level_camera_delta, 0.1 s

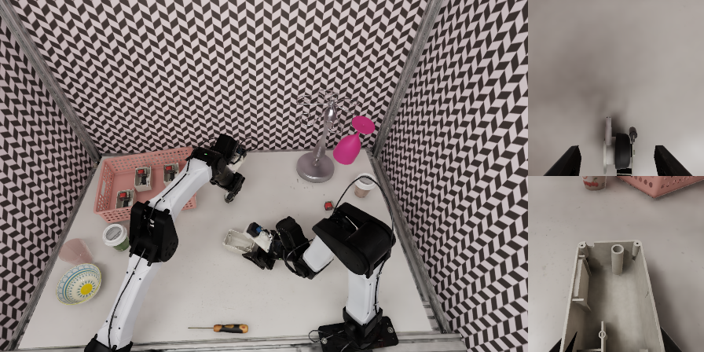R -45 852 429, -81 49 32, 37 0 93, 56. L -113 802 645, 16 91 39, 86 7 -50, 55. Camera 874, 0 76 65, 100 0 0

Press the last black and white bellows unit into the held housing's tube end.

R500500500500500500459 L500533501496501501499
